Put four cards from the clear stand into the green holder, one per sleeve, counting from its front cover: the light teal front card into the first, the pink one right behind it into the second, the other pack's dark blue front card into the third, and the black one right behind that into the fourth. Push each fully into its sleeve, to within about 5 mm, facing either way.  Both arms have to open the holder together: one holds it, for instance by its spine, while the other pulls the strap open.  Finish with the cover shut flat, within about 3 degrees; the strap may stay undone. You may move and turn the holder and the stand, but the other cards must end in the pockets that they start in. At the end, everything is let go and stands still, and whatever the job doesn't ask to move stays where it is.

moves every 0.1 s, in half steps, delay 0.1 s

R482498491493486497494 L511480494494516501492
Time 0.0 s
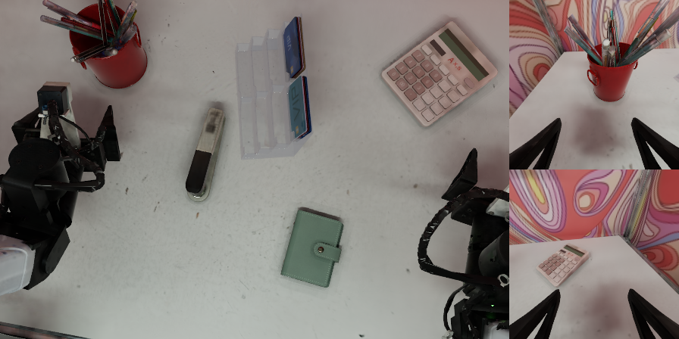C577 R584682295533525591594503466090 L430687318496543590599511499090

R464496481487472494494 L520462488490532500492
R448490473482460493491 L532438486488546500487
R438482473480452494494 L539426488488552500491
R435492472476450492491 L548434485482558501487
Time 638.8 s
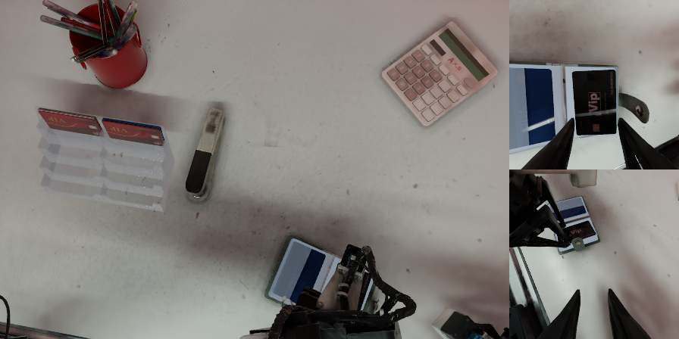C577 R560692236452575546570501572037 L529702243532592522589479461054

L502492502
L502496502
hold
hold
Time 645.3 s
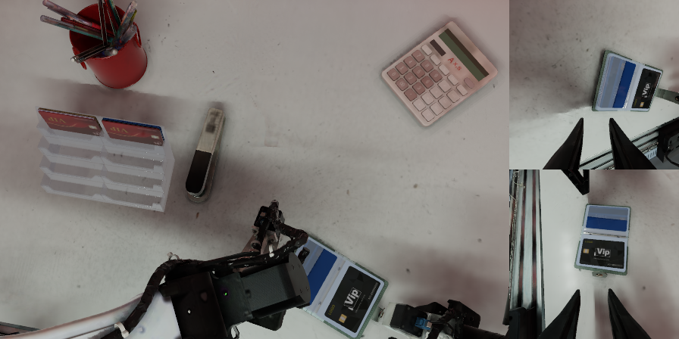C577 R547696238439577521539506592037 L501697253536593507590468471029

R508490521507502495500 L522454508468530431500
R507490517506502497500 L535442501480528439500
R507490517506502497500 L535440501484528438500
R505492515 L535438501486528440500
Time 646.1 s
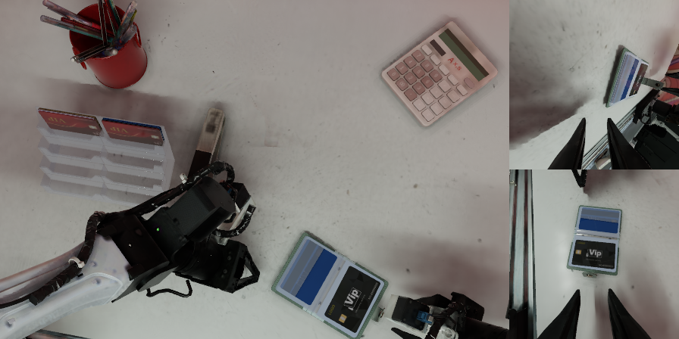C577 R548695241441577524541503591037 L495698256558579481576439477023

L521462504494518460500
L518466507494516460500
L517464503496518460500
L515462505496518460500
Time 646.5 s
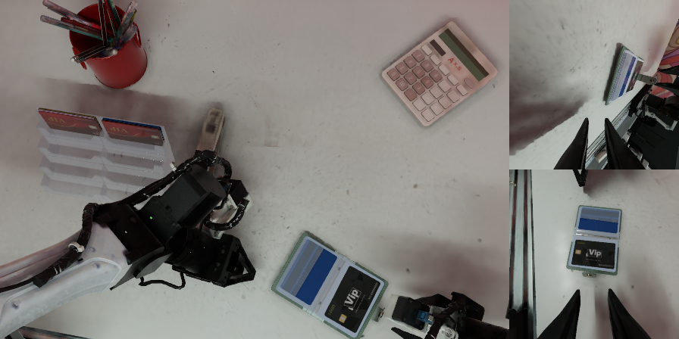C577 R548695241441577524541503591037 L493699257562574474572433479018

L521460504501516463500
L525458501504514467500
L526456499506512468500
L527458501506510470500
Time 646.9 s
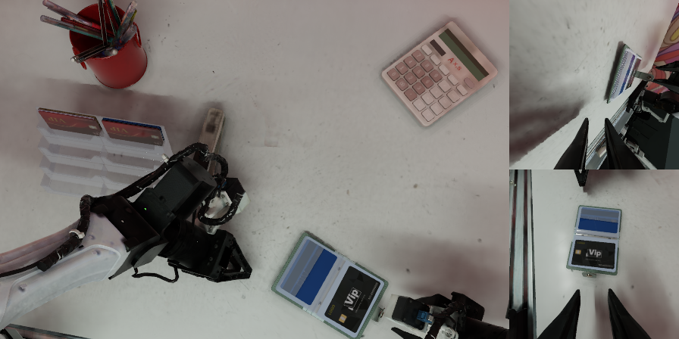C577 R548695241441577524541503591037 L492699257564570470568429480018

L527458501507508472500
L525460503507508472500
L523462504507508474500
L519464504506506478500
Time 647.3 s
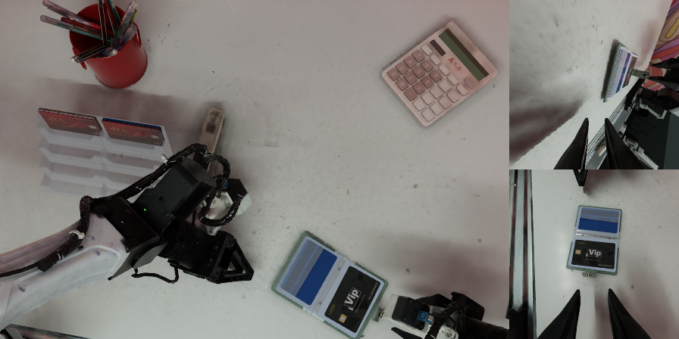C577 R548695241441577524541503591037 L493698257567567469564426479018

L515472505505504485500
L509480504504502491500
L504492501
hold
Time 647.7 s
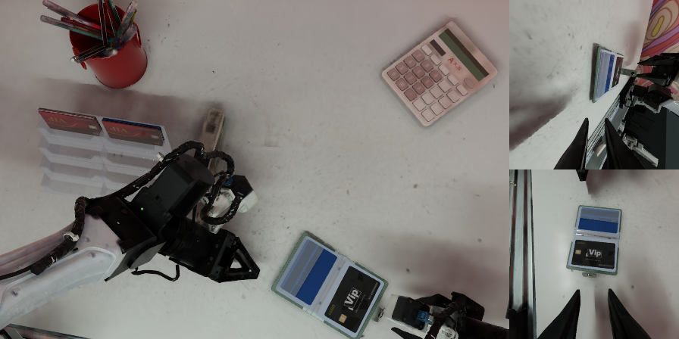C577 R548695241441577524541503591037 L495694257571562468557422475018

hold
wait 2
R489514498503510507500 L517510503497508496500
R481526498507518515500 L529516505495514493500
R476534492508522519500 L538518507494516491500
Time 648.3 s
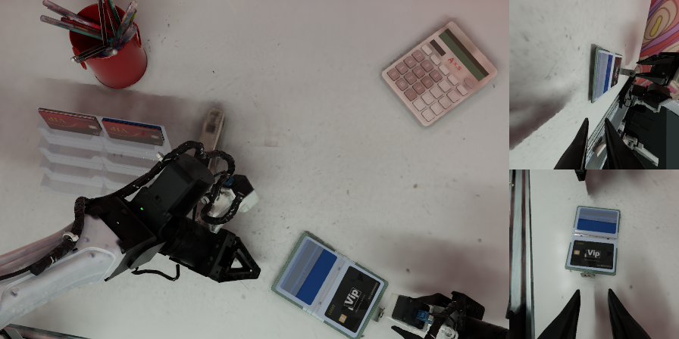C577 R548696241442576528543501590037 L497694258572561467556421475018

R475530497506520519500 L540520505494516491505
R479518508507516517500 L535516501496516491505
R482512512507512515500 L531514500496514491500
R483510509505510513500 L528514497497514493500
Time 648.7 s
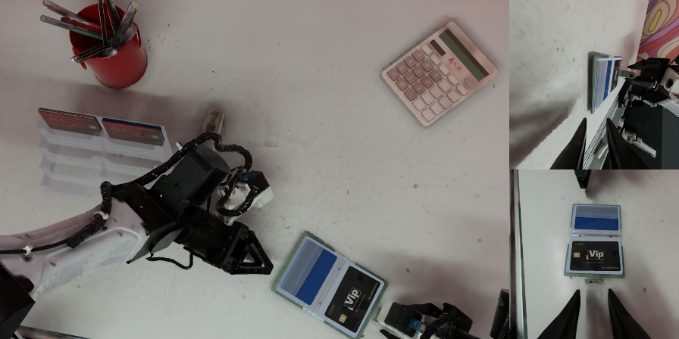C577 R546701240441573533550501586037 L500697259572558462552419474023

R487506505504506511500 L521512494497510494500
R487508505504504509500 L519514494497508496500
R486512503502502510500 L517518493498506498500
R484516501502500508500 L517522493
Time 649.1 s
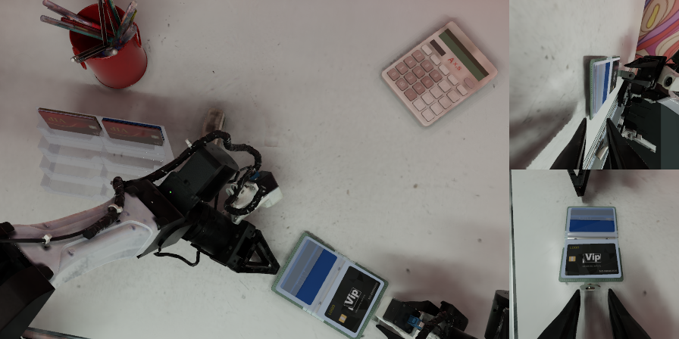C577 R544702241440571537553500585037 L503698259572556459549417472023

R485514499500500508500 L515520493
R489508498502500508500 L511516496
R493506497499500506500 L509512496
R493504495501500506488 L507512497
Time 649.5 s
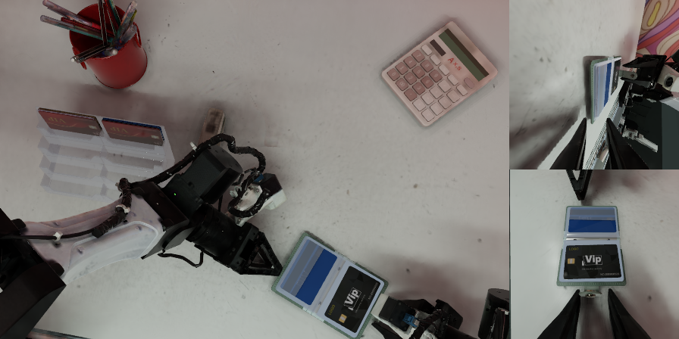C577 R544704242440571537553501585037 L504699259572556459548417471023

R493504493499500506488 L507512495
R493504493499500506493 L507512495
R493502495 L505510495
R495500497 L504504499
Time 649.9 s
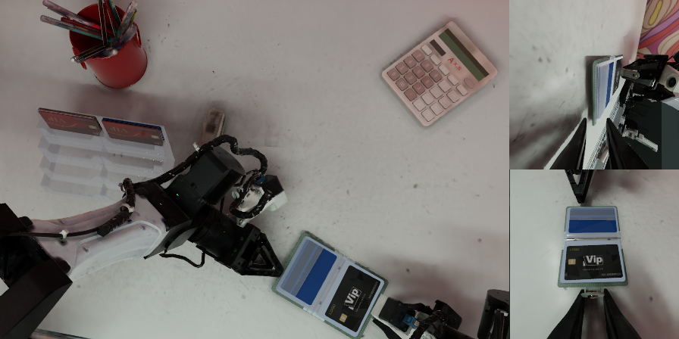C577 R543704241439570537553501585026 L504701258571556458548417472023

R497500496
R498500498498500502487
R500502498498500500487
R500502498498500500492
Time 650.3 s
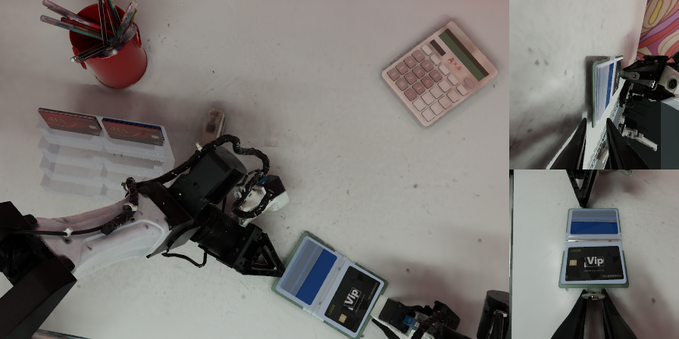C577 R543704241438569537553502585021 L504701258571556457548417472023

R502500498500500500492
R502502498500500500492
R500502498498500500479
hold
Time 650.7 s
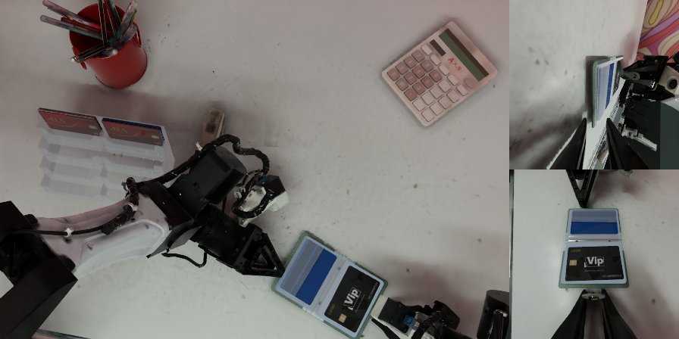C577 R543704241438569537553502585021 L504701258571556457548417472023

hold
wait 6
L507500495
L515500491
L522498488
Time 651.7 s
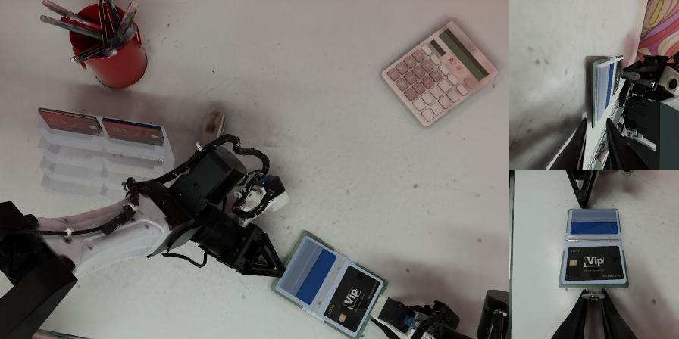C577 R543704241438569537553502585021 L505701258571555457548417473023

L524498487
L523486493
L524476495
L529462492506500497500
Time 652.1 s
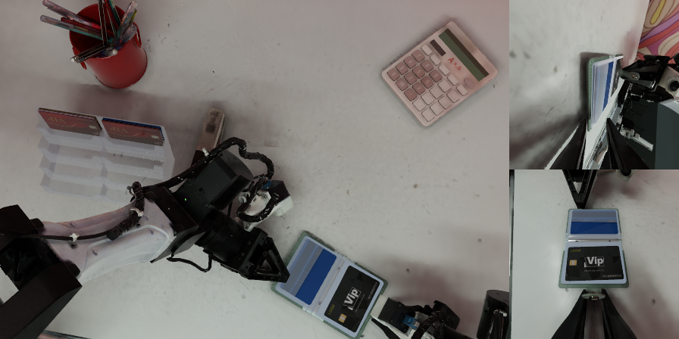C577 R543704241438569537553502585021 L506701256571555456550417475023

L535446489507502497500
L544430483509504492500
L553416478510506488500
L565410469509508484500
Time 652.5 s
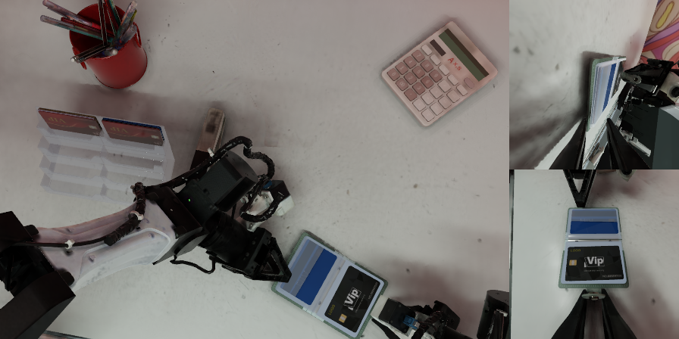C577 R543704241438569537553502585021 L508698255568559457555420477024

L567416467507506484500
L557438479504498491500
L553452482503496495500
L560464482505494495500
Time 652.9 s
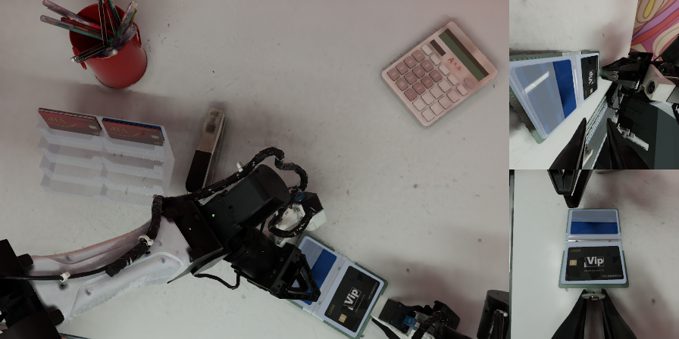C577 R543704241438569537553502585021 L517690249569556454549417474024

L562476486509492496500
L546488497509492496500
L541502502508490498500
L536510505508490498500
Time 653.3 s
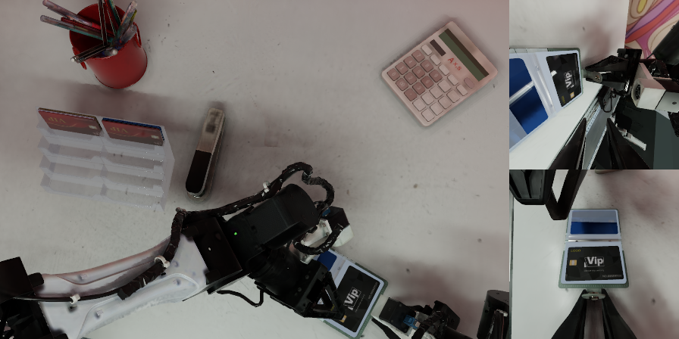C577 R543704241438569537553502585021 L524686244569554453548416473024

L538512505508492498500
L534504506510494498500
L531502510509492496500
L527500511511492496500
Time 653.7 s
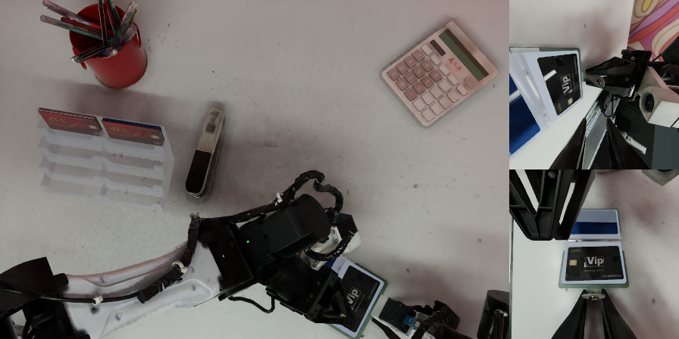C577 R543704241438569537553502585021 L528689242569555453549417474024

L524506510509492496500
L526508507509494496500
L526508509509494496500
L526504509509494496500
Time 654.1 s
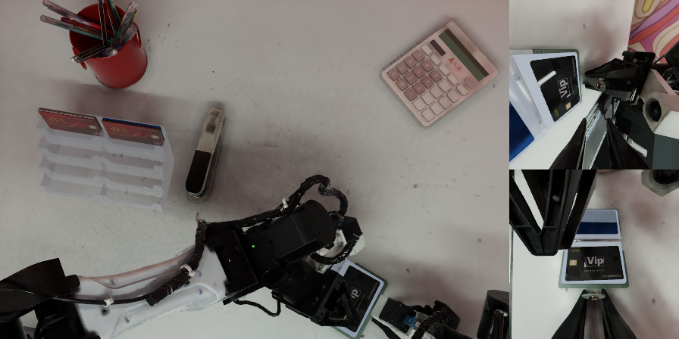C577 R543704241438569537553502585021 L530691241569555453549417475024

L523498512509494494500
L519494513509494494500
L515494515509494494500
L513494516509494496500
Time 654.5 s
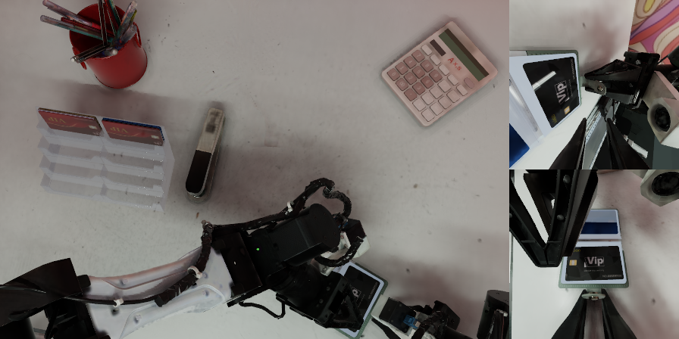C577 R543704241438569537553502585021 L531691240569555453549417475024

L513496514509494496500
L513496514509494496500
L511496512509496496500
L508496509506496497500
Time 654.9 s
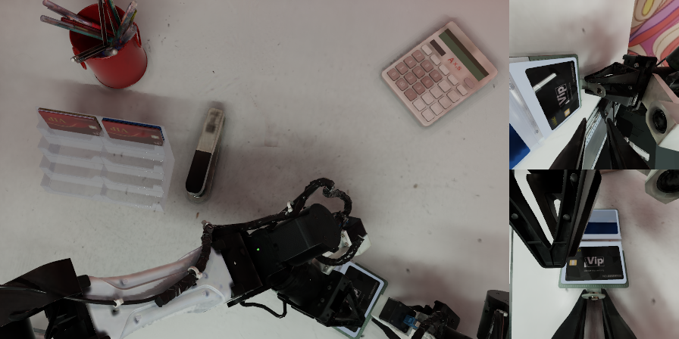C577 R543704241438569537553502585021 L532691242570556456549417473024

L505496505
L502496502
hold
hold
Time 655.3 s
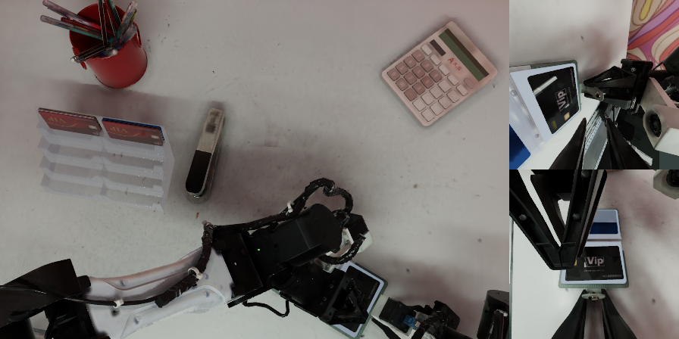C577 R543704241438569537553502585021 L533691242571556458549417473024

hold
L474492513500502500511
L448488528500502500511
L440486528500502500506
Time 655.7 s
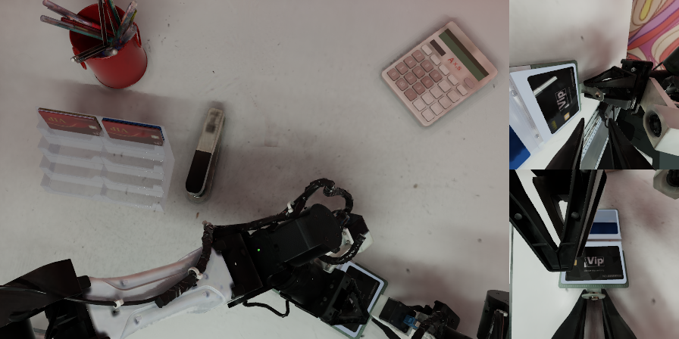C577 R543704241438569537553502585021 L532691243572556458549417472031

L421486534
L414488527498506500500
L419494516496508501500
L414500517494510501500
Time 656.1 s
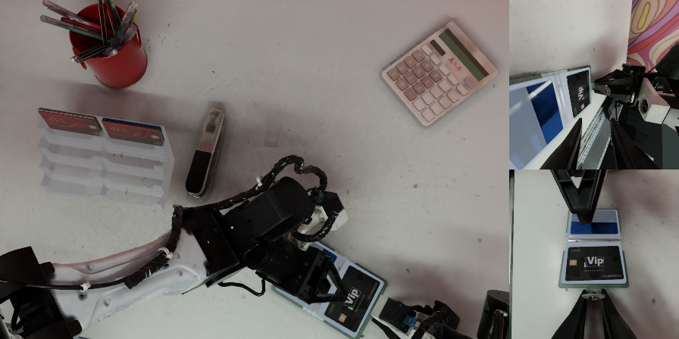C577 R543704241438569537553502585021 L524690251573556462549417472034

L411504515494510501500
L417502512494510501500
L424508507494510501500
L434508496494512499500
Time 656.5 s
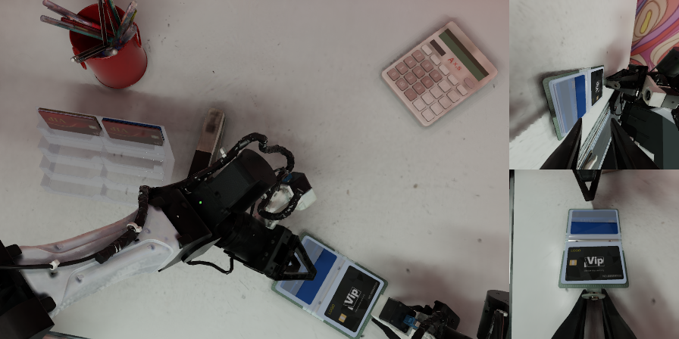C577 R543704241438569537553502585021 L513691259573557462550418472034

L439512491492510500500
L453518487492508500500
L466522480492508500500
L477522476490508500500
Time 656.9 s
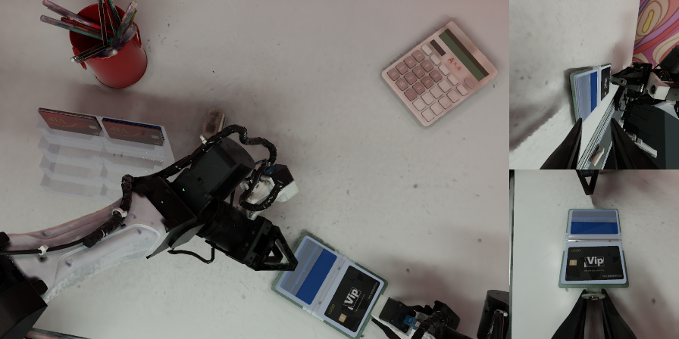C577 R543704241438569537553502585021 L508693261572558462549418470034

L481524477490508500500
L482524481490506500500
L484526481490506500500
L486524480490504500500
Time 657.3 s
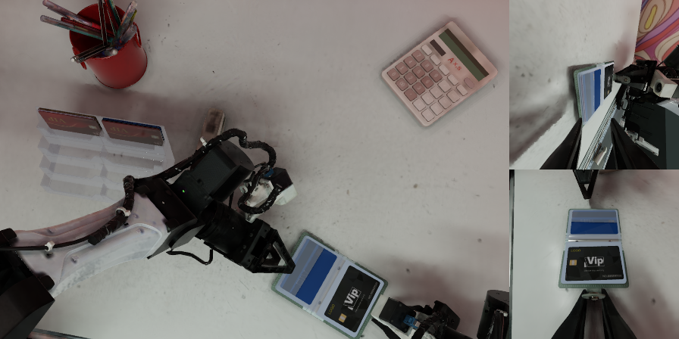C577 R543704241438569537553502585021 L507695260571558461549418469034

L488526480489504498500
L488524478490504500500
L488518478490504500500
L488512480490504500500
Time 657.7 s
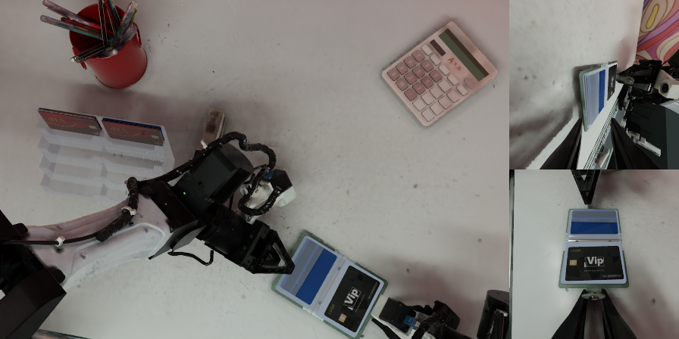C577 R543704241438569537553502585021 L507698260572557461548418469034

L486510482488502500500
L484510481488502502500
L484512481488502502500
L486510480488502502500
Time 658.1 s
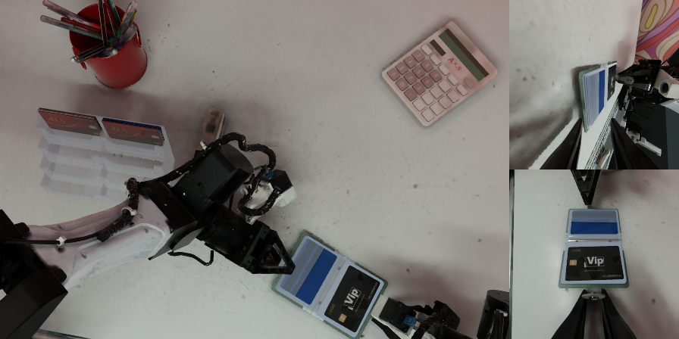C577 R543704241438569537553502585021 L507698259572557460548418469034

L491506487492502502500
L495502493
L497500496
L497500496
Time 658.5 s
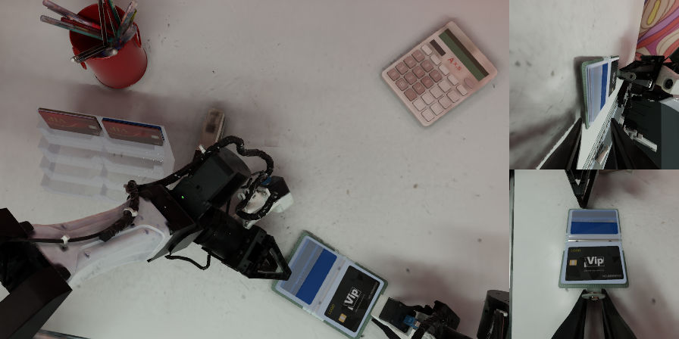C577 R543704241438569537553502585021 L506699257572555458548417471034

hold
L496502499
hold
hold
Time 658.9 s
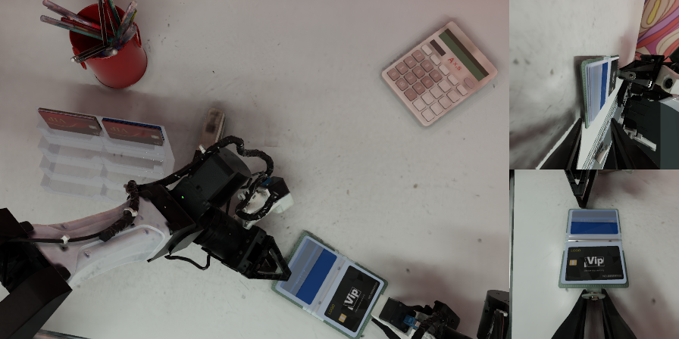C577 R543704241438569537553502585021 L506699257571555457548417472034

hold
hold
hold
L506502499
